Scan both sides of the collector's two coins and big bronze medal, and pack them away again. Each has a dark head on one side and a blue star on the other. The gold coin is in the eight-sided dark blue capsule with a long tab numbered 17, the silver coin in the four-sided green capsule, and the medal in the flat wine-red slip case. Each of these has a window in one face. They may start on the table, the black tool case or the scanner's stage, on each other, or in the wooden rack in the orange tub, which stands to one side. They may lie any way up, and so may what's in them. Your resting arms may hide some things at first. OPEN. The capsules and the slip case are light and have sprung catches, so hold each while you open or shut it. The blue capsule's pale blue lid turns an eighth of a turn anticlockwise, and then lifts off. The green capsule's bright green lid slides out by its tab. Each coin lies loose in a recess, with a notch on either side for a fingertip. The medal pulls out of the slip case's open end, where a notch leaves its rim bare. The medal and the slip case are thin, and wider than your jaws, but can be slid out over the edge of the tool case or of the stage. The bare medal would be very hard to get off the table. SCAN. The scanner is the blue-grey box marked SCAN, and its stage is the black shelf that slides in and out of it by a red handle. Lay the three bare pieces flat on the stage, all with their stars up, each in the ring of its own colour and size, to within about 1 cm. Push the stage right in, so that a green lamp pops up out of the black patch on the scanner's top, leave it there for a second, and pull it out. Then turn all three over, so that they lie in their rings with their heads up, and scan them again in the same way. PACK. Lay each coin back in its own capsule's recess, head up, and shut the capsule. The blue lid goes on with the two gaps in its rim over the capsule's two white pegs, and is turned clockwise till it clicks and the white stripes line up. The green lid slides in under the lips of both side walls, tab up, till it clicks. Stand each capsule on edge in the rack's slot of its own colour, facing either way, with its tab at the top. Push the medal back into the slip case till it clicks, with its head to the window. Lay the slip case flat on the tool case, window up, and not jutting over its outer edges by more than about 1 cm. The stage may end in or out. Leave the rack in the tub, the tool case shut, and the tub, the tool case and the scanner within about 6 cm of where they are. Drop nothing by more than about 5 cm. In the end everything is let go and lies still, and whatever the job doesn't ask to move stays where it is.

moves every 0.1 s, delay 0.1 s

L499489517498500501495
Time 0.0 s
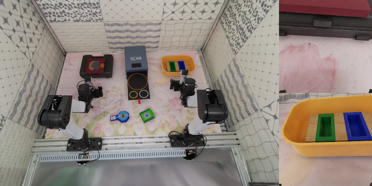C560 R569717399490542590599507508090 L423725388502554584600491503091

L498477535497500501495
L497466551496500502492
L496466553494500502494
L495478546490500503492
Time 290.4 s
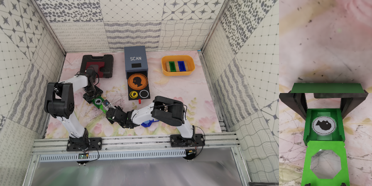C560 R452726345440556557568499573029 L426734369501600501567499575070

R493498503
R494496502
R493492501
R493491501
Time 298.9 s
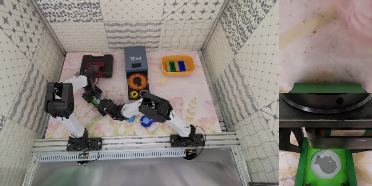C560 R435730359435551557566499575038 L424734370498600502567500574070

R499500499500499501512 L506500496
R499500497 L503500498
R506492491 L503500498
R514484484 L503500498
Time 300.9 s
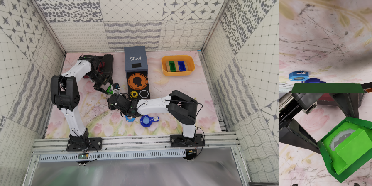C560 R461705358447555565585531543056 L454713377552584485545488589070

R529472505493516509500 L522485521498493488490
R532466506493518510500 L526484522498493486490
R533465507492519511500 L529482522496492484490
R528469506494516509500 L522485521498493488490
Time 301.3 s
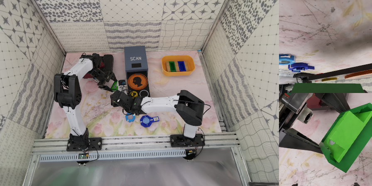C560 R468701359453559566588540527056 L463708381566574484536488592070

R530461508494517511500 L526482523498492485490
R529458508494518512500 L527481523498491484490
R526462507495516510500 L524483524500492486490
R526462506495516510500 L516489522503495491490
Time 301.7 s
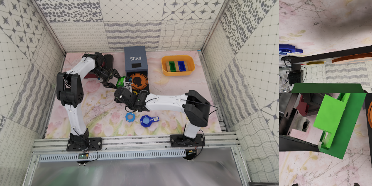C560 R474695361458561567587548511056 L471704383577562483528491596070

R525466504495514509500 L507493520505496495490
R526468504495514509500 L502496519506497498490
R524468504497513508500 L500498518507498499490
R518471503499510507500 L499498517508499500490
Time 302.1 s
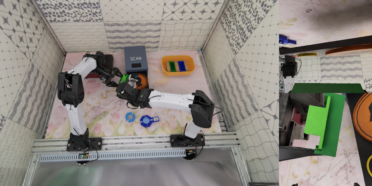C560 R480690362463564567585553497056 L473702384580558484525492597070

R513477505500508506500 L499499517508499500490
R511482508500506505500 L498499515507499500490
R510482510501506505500 L498501510505499500490
R507483510501505505500 L498502505
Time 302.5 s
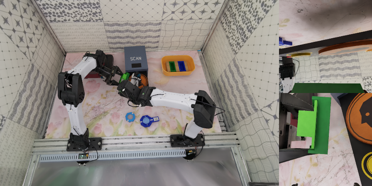C560 R482690364465565568584554492056 L474702387580558487525487596070

R504484509501505505500 L498502503
R502485509500504505500 L498502501
R502487506500503504500 L498502500
R502489504500502503500 L498502500
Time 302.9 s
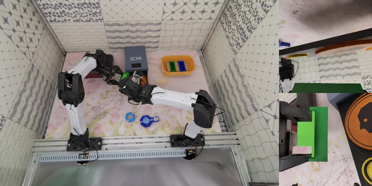C560 R482688367465564569582557489056 L474702388581558488525485596070

R502491501 L498502500
R502491501 L498502499
R502490501501502502500 L499501499
R502490501501502502500
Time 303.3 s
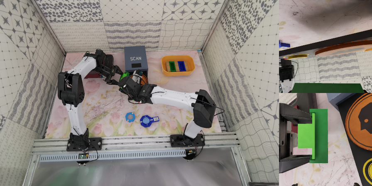C560 R482688367465564568582557489056 L473702388580559489524485596070

R502491501
R502492501
R503494501
R502494501
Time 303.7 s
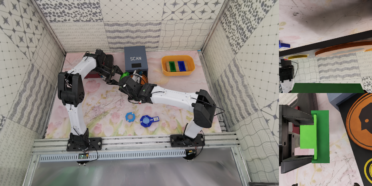C560 R482687367465564568581557488056 L473702388580559489524485596070

R502494501
R502494501
R502495500
R501496500
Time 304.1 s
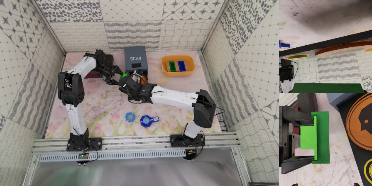C560 R482687367465564569581558488056 L473702388580559489524485596070

R501497500
hold
hold
hold
